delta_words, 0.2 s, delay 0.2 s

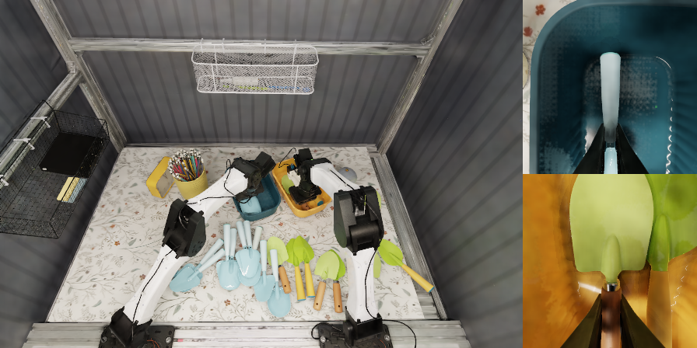R 152 872 559, -5 99 16, 91 -2 40, 22. L -59 856 586, -16 91 39, 93 0 37, 16. Camera 893, 0 79 62, 100 0 0

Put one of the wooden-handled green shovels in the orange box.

R left 6 up 3 away 3 tipleft 1 close 22 L left 1 down 1 near 1 tipnear 1 tipleft 1 close 16
